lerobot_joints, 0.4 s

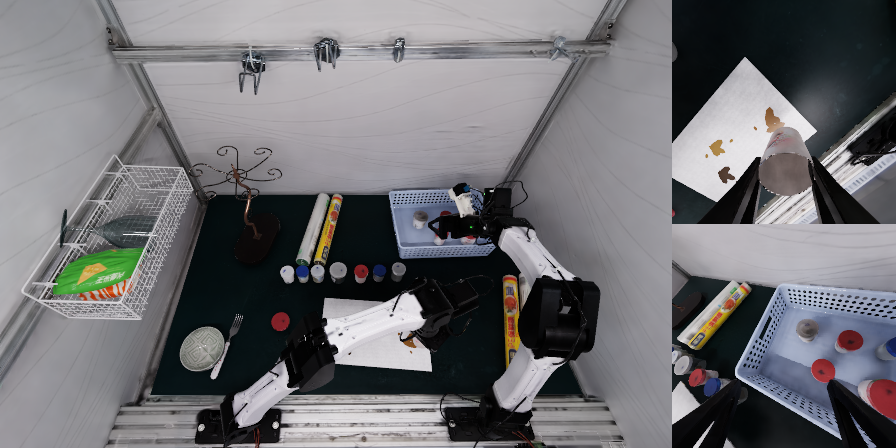R joints -5 107 86 -28 -30 -11, 501 -264 166, 61 45 -65, 39 -89 -24, 88. L joints -70 133 131 -76 -2 -20, 184 -158 112, 10 -17 -98, -76 -65 4, 49. Camera -83 62 905, 62 0 -78, -1 -100 -1
{"right_j1.pos": -5.3, "right_j2.pos": 107.5, "right_j3.pos": 86.5, "right_j4.pos": -27.7, "right_j5.pos": -29.9, "right_j6.pos": -11.1, "right_grip.pos": 94, "left_j1.pos": -69.8, "left_j2.pos": 133.4, "left_j3.pos": 130.9, "left_j4.pos": -75.8, "left_j5.pos": -2.5, "left_j6.pos": -20.0, "left_grip.pos": 52}

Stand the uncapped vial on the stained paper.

{"right_j1.pos": -9.7, "right_j2.pos": 131.5, "right_j3.pos": 126.7, "right_j4.pos": -62.7, "right_j5.pos": -4.0, "right_j6.pos": -2.5, "right_grip.pos": 84, "left_j1.pos": -69.6, "left_j2.pos": 134.0, "left_j3.pos": 120.3, "left_j4.pos": -67.2, "left_j5.pos": -4.2, "left_j6.pos": -20.9, "left_grip.pos": 41}
